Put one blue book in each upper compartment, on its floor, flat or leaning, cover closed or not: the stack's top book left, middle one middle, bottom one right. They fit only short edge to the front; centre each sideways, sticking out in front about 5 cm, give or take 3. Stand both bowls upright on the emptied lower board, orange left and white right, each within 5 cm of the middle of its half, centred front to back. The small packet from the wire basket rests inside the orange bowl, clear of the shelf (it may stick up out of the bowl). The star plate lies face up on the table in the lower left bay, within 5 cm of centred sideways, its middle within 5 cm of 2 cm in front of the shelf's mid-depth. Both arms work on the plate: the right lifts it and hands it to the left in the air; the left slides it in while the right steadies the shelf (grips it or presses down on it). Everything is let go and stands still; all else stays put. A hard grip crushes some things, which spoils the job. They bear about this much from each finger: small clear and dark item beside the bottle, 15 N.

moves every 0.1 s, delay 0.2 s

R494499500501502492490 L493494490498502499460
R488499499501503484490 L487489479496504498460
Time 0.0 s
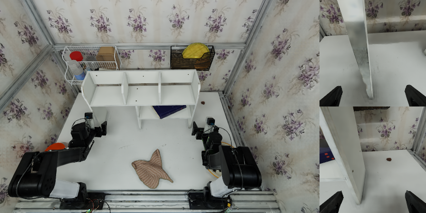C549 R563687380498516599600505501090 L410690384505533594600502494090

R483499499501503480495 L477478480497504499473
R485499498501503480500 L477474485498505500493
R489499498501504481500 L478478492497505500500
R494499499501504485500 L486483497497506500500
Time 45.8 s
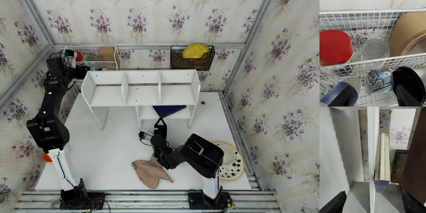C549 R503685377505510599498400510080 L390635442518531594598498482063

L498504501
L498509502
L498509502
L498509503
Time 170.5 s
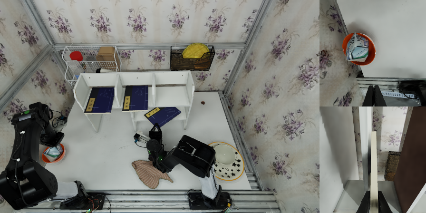C549 R497683374506502600495400502009 L374673337476597504595524480000

R504492501502502502492
R504492501502503503492
R504492501502502503492
R503492502502502503492
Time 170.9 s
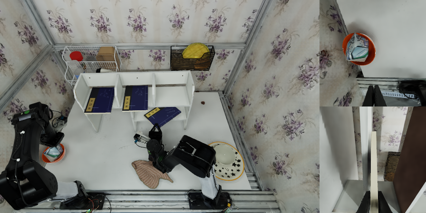C549 R497683374505502600494400502009 L374673337476597504595524480000

R503493501501502503492
R502495501
R502497501
hold
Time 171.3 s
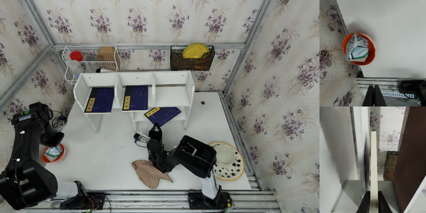C549 R497682374506501600496400501009 L374673337476597504595524480000

hold
hold
R499501500
R498501500
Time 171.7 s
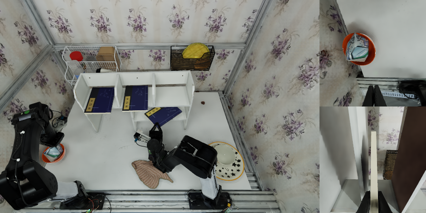C549 R497681374507500600497400500009 L374673337476597504595524480000

hold
hold
hold
hold
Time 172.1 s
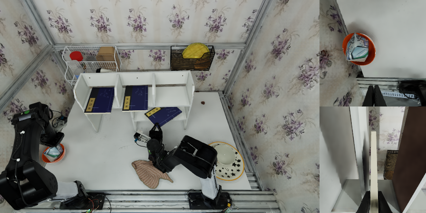C549 R497681374507501600497400501009 L374673337476597504595524480000

hold
R502496486500498499492 L497510503501499500526
R504492472500495499492 L494521506502500501526
R507490459500493498492 L492530509502500501518
R505495468500494498492 L493522509
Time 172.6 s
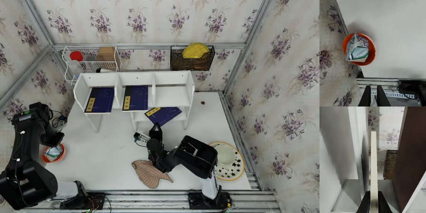C549 R497680372506500600497400501009 L374675337476597504595524480016

R506498469500494497492 L492519508
R508501466499494495492 L493521505502499500500
R512499458499493494492 L495527501499499499500
R507497466499494495492 L496521501
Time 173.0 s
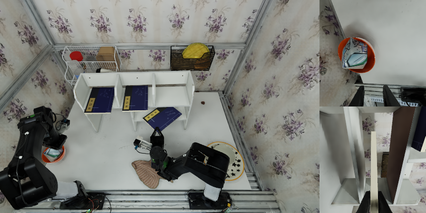C549 R498676362499499600499400499009 L373682338476597505595525480025

R508498468500494494492 L496513503
R510501467499494491492 L496506503
R512502459499492490492 L497503502
R509501468500493491492 L498503500
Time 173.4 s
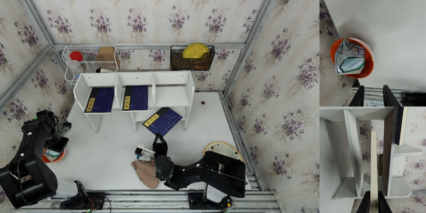C549 R500671350490498600500400498009 L373688338476597503595524480025

R508500471501492491492 L499504499
R508500470501490488492 L500503499
R508499468502489488492 L500503499
R506491470503485489492
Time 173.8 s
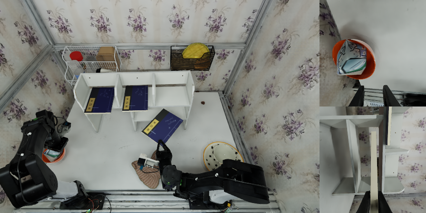C549 R502667339481497598500400497009 L372688339476597504595524481025

R504491476505482486492
R505492486505480485492
R501493494505477485492
R498500502504477484492
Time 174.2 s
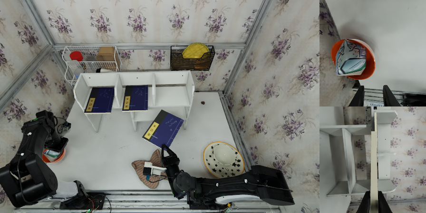C549 R506658330467493594503400494009 L372688338476597504595524480025

R497505508502478485492
R495505508500479487492
R493503507498479491492
R493499504498479495492
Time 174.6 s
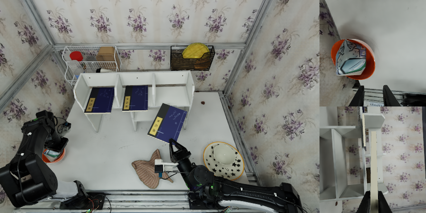C549 R513651333456489589503401489009 L372688338476597504595524480025

R494496503498480498492
R494495502498482499492
R494493501499483500492
R494491500499484500492
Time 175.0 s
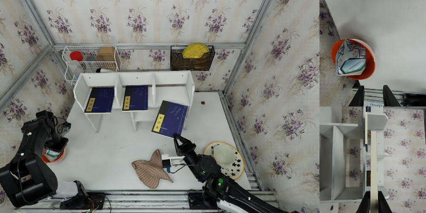C549 R518650339449492585499400491009 L372688338476597504595524480025

R494490500500486501492
R494489500501486501492
R494490501501486501492
R495491503501487500492
